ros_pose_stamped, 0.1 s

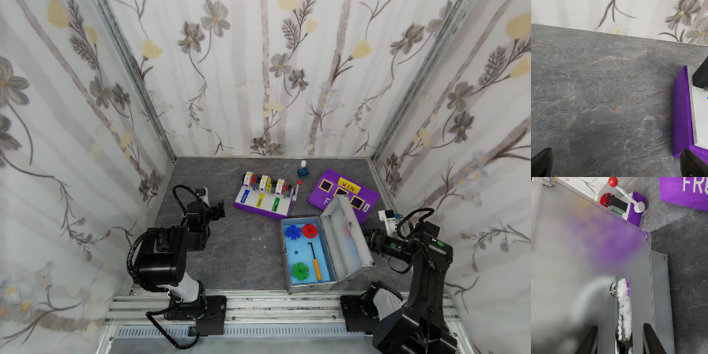R 184 -254 203, 56 68 -46, 4 -58 -81, 35. L 389 301 93, 91 -6 -41, -1 -99 11, 97. Camera -127 73 901, 63 -1 -77, -1 -100 1
right_pose: {position: {x: 0.1840, y: -0.2539, z: 0.2032}, orientation: {x: -0.847, y: 0.117, z: -0.272, w: 0.442}}
right_gripper: {position: 0.0347}
left_pose: {position: {x: 0.3887, y: 0.3009, z: 0.0925}, orientation: {x: 0.838, y: 0.027, z: 0.542, w: 0.051}}
left_gripper: {position: 0.0965}

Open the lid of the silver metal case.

right_pose: {position: {x: 0.1903, y: -0.2712, z: 0.2182}, orientation: {x: -0.849, y: 0.108, z: -0.282, w: 0.434}}
right_gripper: {position: 0.0358}
left_pose: {position: {x: 0.3888, y: 0.3009, z: 0.0927}, orientation: {x: 0.838, y: 0.027, z: 0.543, w: 0.051}}
left_gripper: {position: 0.0966}
